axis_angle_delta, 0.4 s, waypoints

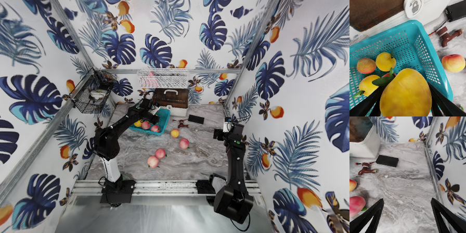R 299 -379 206, 75 -5 -66, -7 -100 -1, 93. L 448 106 162, 46 -21 -86, -55 -83 -9, 78. Camera -126 -63 895, 63 1 -78, 0 -100 0

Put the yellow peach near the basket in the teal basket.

right position: 0.0 0.0 0.0; rotation: -0.43 -0.90 0.01 0.1; gripper: 9.3
left position: 5.8 -2.8 -6.7; rotation: 0.20 0.13 -0.97 31.3; gripper: 3.7
